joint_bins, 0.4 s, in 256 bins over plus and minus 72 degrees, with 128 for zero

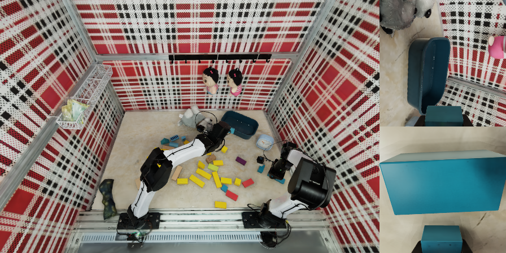R joints -27 92 49 -46 0 -83, 225 -424 15, 1 -1 -100, 81 -59 1, 28. L joints -53 120 99 -9 -26 -106, 425 -121 196, 82 -34 -46, 44 -16 89, 29. Camera -119 52 888, 63 0 -78, 0 -100 -1

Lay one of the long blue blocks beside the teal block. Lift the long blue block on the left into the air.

128 128 128 128 128 128 48 128 128 128 128 128 128 51
